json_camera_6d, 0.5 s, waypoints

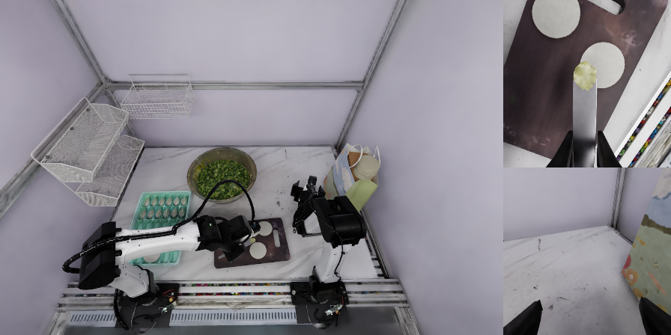R 262 83 959, 32 -59 74, 95 23 -22, 93. L -48 295 773, 28 48 83, 50 67 -55, 18. Camera 876, 0 -64 -77
{"right": {"position": [0.262, 0.083, 0.959], "rotation": [0.040, -0.770, -0.637, 0.946, 0.234, -0.223], "gripper": 0.093}, "left": {"position": [-0.048, 0.295, 0.773], "rotation": [0.818, -0.572, 0.056, 0.503, 0.665, -0.552], "gripper": 0.018}}

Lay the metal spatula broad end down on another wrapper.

{"right": {"position": [0.262, 0.083, 0.959], "rotation": [0.041, -0.769, -0.638, 0.946, 0.235, -0.223], "gripper": 0.093}, "left": {"position": [-0.030, 0.319, 0.792], "rotation": [0.802, -0.598, -0.005, 0.495, 0.669, -0.555], "gripper": 0.015}}
